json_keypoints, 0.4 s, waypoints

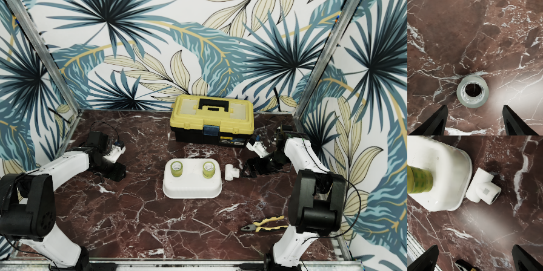R 323 -260 111, 6 51 -86, 40 -80 -45, 85. L 354 271 50, 30 -11 -95, -34 -94 0, 69. Camera -115 -58 883, 62 -2 -78, 0 -100 3
{"right": {"points": [315.8, -321.3, 213.7, 301.8, -217.7, 134.7, 343.4, -301.9, 87.1]}, "left": {"points": [317.7, 285.0, 163.4, 338.8, 229.7, 49.9, 369.3, 313.2, 49.7]}}

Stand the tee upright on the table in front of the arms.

{"right": {"points": [354.2, -296.5, 200.8, 312.3, -217.0, 105.6, 412.7, -245.2, 95.5]}, "left": {"points": [317.9, 285.3, 163.7, 338.7, 229.2, 50.4, 369.4, 313.7, 49.9]}}
